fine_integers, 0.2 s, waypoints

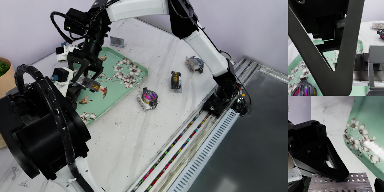R 356 74 150, -25 76 -60, 25 -55 -80, 92. L 352 93 136, 23 -96 -17, -97 -20 -16, 2. Camera -127 331 648, 43 -51 -75, -76 -65 1
35565,7413,15019,-21763,-4234,1439,9150,35219,9331,13631,14497,-13466,13856,231

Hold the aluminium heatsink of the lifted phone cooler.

35813,6501,15658,-21775,-4218,1487,9178,35219,9331,13632,14497,-13467,13857,0
